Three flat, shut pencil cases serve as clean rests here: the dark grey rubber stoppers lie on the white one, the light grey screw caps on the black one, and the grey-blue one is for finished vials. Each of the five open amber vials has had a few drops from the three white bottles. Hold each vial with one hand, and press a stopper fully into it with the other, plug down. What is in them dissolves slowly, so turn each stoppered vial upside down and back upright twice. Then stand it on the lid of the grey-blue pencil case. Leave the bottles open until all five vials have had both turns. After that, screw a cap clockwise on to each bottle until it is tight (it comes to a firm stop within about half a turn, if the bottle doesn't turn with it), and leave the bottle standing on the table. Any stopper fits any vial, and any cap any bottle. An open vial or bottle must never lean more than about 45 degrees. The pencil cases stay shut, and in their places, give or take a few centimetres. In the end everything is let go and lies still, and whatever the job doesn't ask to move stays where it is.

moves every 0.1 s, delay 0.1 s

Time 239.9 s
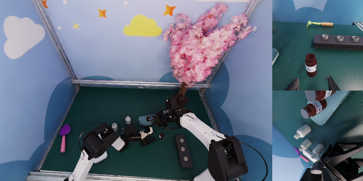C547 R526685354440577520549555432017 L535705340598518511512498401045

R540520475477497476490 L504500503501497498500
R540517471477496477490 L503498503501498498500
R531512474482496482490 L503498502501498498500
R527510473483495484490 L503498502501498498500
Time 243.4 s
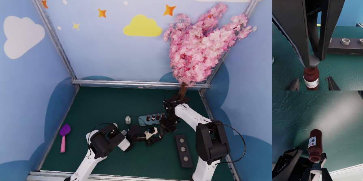C547 R543700341473594478565501424017 L543708342598515512513500401045

R500498503 L507505504
R500498503 L507506504
R500498503 L505505503
R500498503 L502504503
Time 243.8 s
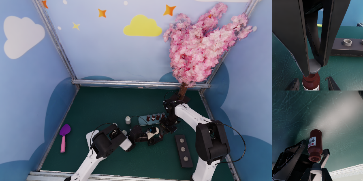C547 R543700341473594478565501424017 L545709342598515512513500401045

R499498503 L500502502
R499498503 L499502502
R499499502 L499501502
L499501502
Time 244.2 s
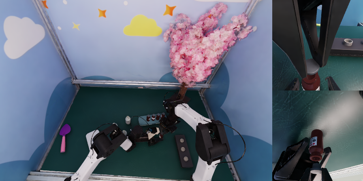C547 R543699341473594479565502424017 L546709342598516513513500401045

L499501502
hold
hold
hold
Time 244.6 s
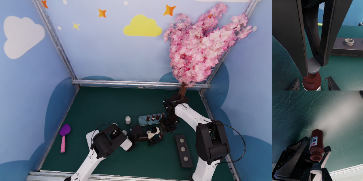C547 R543699341473594479565502424017 L545709343598516513514499401045

R501501500 L500500500500500500460
R501502499499501499490 L500500500500500500460
R501502499 L500500500501500500475
R501502499 L500500500501500500476
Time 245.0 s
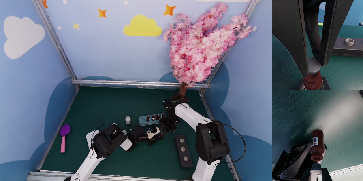C547 R543700341473594479565501424017 L545710343598516514514499401025

R501502499 L500499500501500500476
R500503499
R500504499498500500490
R500505499
R500506499498500499490
R500505499498500499490
R501504500
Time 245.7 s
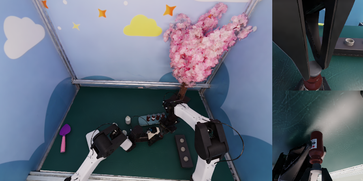C547 R543701341474594477565500424017 L545710343598516514514499401025

R501503499
R501502498
R500501498
R501501498
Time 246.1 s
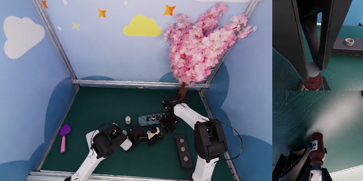C547 R543701341474594477565499424017 L545710343598516514514499401025

R501501498
R501501498
R500501498
R500501498
R500501498
R501501498
R501501498
R501501498
R500504498498500500490
R500507498497500499490
R500510498496500499490
R501513498496500499490
R501515499495500499490
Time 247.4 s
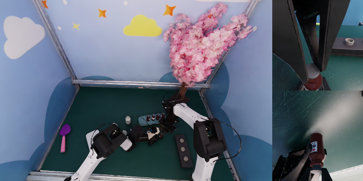C547 R543703341474593475565497424017 L545710343598516514514500401025

R500516498495500499490
R501519499495500498490
R501522499495500497490
R501522499496500497490
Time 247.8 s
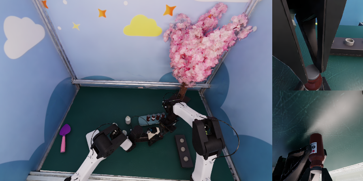C547 R543703341473592472564496424017 L545710343598516514514499401025

R501522498497499497490
R501522499498499498490
R501522498498499498490
R501514499501499498490
R501506499503499499490
R501507499503499499490
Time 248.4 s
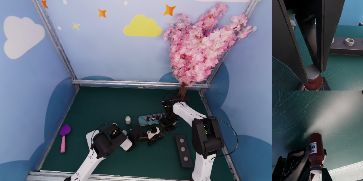C547 R543703341473592471564495424017 L545710343598516514514499401025

R501507499503499499490
R501507499
R501507499
R501507499
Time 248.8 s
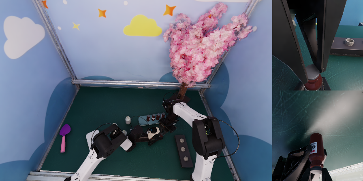C547 R543703341473592472564496424017 L545710343598516514514499401025

R501507499
R501507499
R501507499
R501507499
R501507499
R501507499
R501507499
R501507499
R501507499501499498516
R501507499501499498516
R501507499501499498513
R499504502
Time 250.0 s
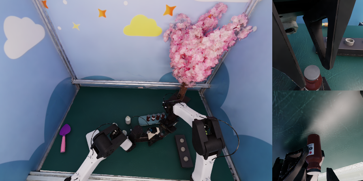C547 R544704340474592471565494424032 L545710343598516514514500401025

R498500504504500500500
R499499504
R499498503
R499498503
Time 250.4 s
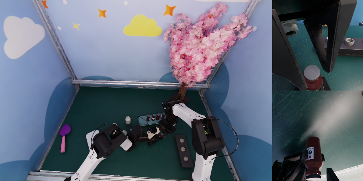C547 R544705340475592471565494424032 L545710343598516514514500401025

R499498503
R499498503
R499498502
R500498502
R500498501
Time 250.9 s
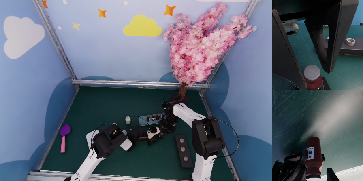C547 R543705341475593473564495424032 L545710343598516515515500401025

R500498501
R500498501
R500498501
hold
